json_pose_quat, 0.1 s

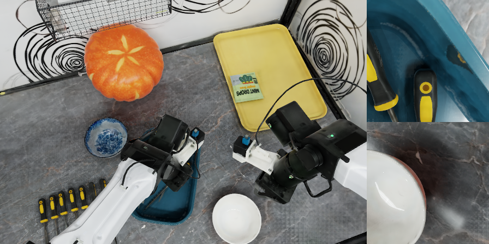R 220 -213 121, -1 31 -95, 55 -79 -26, 26. L 338 -48 42, 8 -28 -96, -88 -47 6, 24. Camera 148 -3 754, 41 -13 -90, -31 -95 0
{"right": {"position": [0.220, -0.213, 0.121], "rotation": [0.150, -0.945, -0.287, -0.039], "gripper": 0.026}, "left": {"position": [0.338, -0.048, 0.042], "rotation": [0.100, 0.852, -0.503, 0.108], "gripper": 0.024}}

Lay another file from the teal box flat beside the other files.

{"left": {"position": [0.335, -0.050, 0.038], "rotation": [0.104, 0.850, -0.506, 0.105]}}
